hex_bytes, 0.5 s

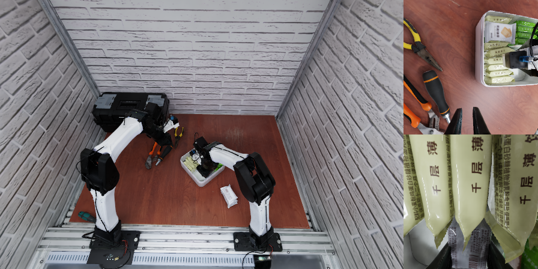R 32 879 431, -9 99 8, 70 0 72, 37. L -155 743 524, 43 89 12, 64 -21 -74, 16. Camera 900, 1 79 61, 100 -1 0

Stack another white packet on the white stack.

8377FC5838017F78019CA800800800800800800D52
